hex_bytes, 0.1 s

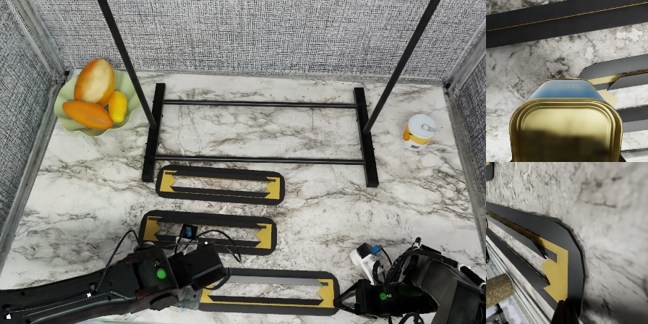R 210 880 159, -72 69 6, 69 72 -3, 0. L -125 824 181, 0 98 22, 98 5 -21, 54. Camera 893, 0 87 50, 100 0 0

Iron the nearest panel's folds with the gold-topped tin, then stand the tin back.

800800800800800800FFF7FF8798347EB80D84589A
